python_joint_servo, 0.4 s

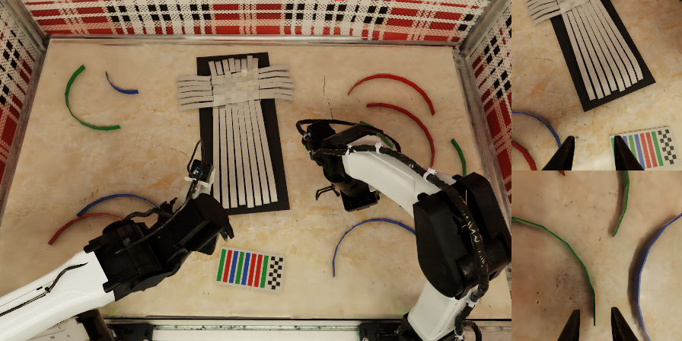R joints 27 109 71 -64 28 111, 296 -241 47, 5 -50 -87, -99 -14 2, 31. L joints -57 67 52 -42 -25 -32, 221 98 163, 60 -18 -78, -30 -95 -1, 35. Camera -2 8 859, 40 -1 -92, -1 -100 1
right.servo_j([0.467, 1.901, 1.240, -1.109, 0.496, 1.942])
right.gripper.move(0.031)
left.servo_j([-0.987, 1.176, 0.905, -0.734, -0.430, -0.555])
left.gripper.move(0.035)

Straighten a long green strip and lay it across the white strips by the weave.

right.servo_j([0.478, 1.961, 1.186, -0.994, 0.496, 1.950])
right.gripper.move(0.028)
left.gripper.move(0.034)
